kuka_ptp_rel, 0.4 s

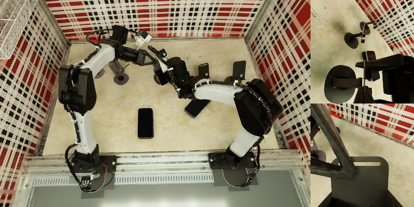R joints 41 99 59 13 12 -1, 405 -5 159, 80 41 -43, 49 -86 10, 58. L joints -17 118 98 -37 60 5, 421 27 188, 0 -91 -42, -66 -31 69, 2. Camera -143 24 829, 47 0 -88, -2 -100 -2

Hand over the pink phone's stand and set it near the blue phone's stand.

R: PTP_REL {A1 -0.10, A2 0.08, A3 -0.08, A4 0.48, A5 0.04, A6 0.30}
R: GRIP(24.6)
L: PTP_REL {A1 0.15, A2 -0.10, A3 -0.33, A4 0.68, A5 -0.51, A6 -0.20}
L: GRIP(0.0)
